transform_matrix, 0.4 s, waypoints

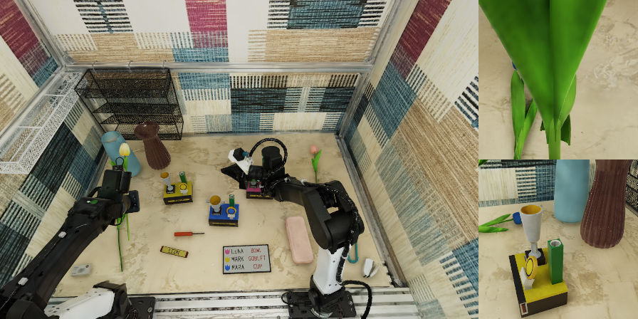R 396 -15 184, 26 95 -17, 96 -26 0, 0. L 296 315 170, 56 27 -78, 22 -96 -18, 4. Camera -116 -60 887, 62 -1 -78, -3 -100 -1
right matrix: 0.045 0.964 0.261 0.396 0.169 -0.264 0.950 -0.015 0.985 0.002 -0.175 0.184; gripper: 0.000
left matrix: 0.797 0.219 0.563 0.296 0.070 -0.959 0.274 0.315 0.600 -0.179 -0.780 0.170; gripper: 0.004

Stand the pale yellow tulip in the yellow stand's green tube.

right matrix: 0.044 0.965 0.259 0.396 0.168 -0.262 0.950 -0.015 0.985 0.002 -0.174 0.184
left matrix: 0.365 0.432 0.824 0.346 0.085 -0.898 0.433 0.212 0.927 -0.088 -0.365 0.282; gripper: 0.000
